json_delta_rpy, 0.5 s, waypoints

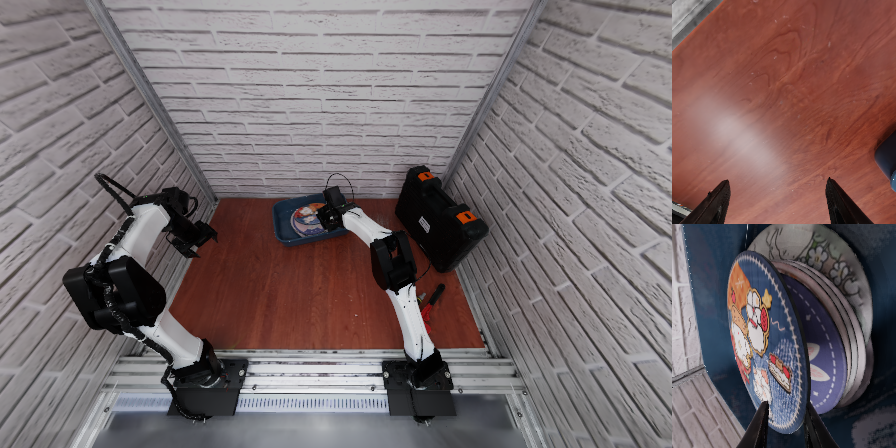R 542 3 94, 48 43 -76, -59 -49 -65, 26. L 350 394 166, 12 -3 -99, 79 -61 12, 69. Camera -51 -56 804, 63 -1 -78, 1 -100 1

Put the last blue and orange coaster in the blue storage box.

{"right": {"position": {"x": -69.3, "y": -62.3, "z": 71.1}, "rotation": {"roll": -15.2, "pitch": -2.6, "yaw": 12.7}}, "left": {"position": {"x": -20.5, "y": -6.8, "z": 22.6}, "rotation": {"roll": 9.8, "pitch": -10.2, "yaw": -16.6}, "grip": 0.73}}
